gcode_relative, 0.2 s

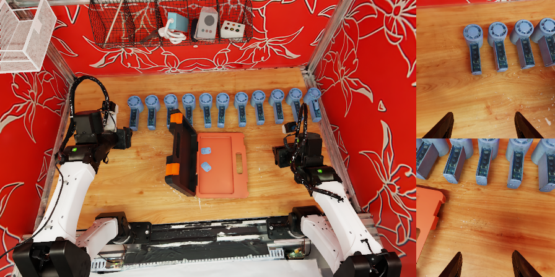R 262 -273 107, 70 13 -70, 18 -98 -1, 55. L 310 296 173, 69 -8 -72, -11 -99 1, 68. Camera -103 5 888, 47 -1 -88, -3 -100 0

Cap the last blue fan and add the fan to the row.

T2 G91 G1 X-3.9 Y-0.4 Z1.3 A-0.3 B-0.4 C0.0 S67.9
